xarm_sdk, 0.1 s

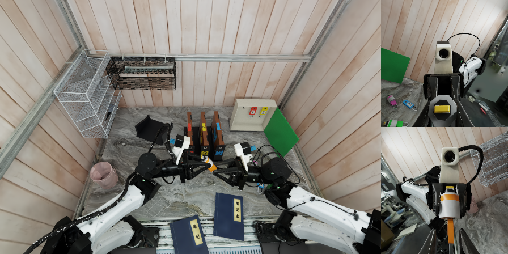R 153 -14 318, 9 99 15, 90 -2 -43, 30. L 169 19 338, 2 -98 17, -90 5 44, 27. Camera -106 90 878, 62 -3 -78, -4 -100 1
right.set_servo_cartesian([153.1, -13.9, 317.6, -71.3, -62.7, -21.9])
right.set_gripper_position(271)
left.set_servo_cartesian([168.5, 19.2, 338.5, 68.3, -62.1, 20.8])
left.set_gripper_position(244)

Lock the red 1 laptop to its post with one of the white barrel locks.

right.set_servo_cartesian([153.5, -25.2, 315.6, -71.6, -62.4, -22.4])
right.set_gripper_position(290)
left.set_servo_cartesian([168.6, 19.1, 338.1, 68.3, -62.1, 20.8])
left.set_gripper_position(0)
